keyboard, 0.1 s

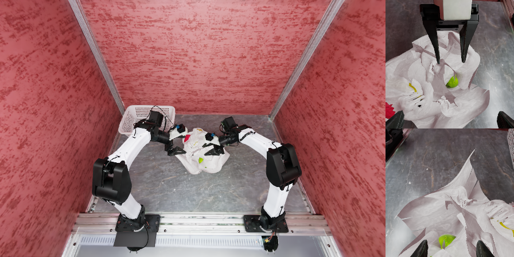R 81 727 452, -83 55 -12, -17 -4 99, 45. L -39 661 445, 82 57 6, 8 -2 -100, 90. Camera 883, 1 77 64, 100 -1 0

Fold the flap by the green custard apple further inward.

R> f2 L> w1
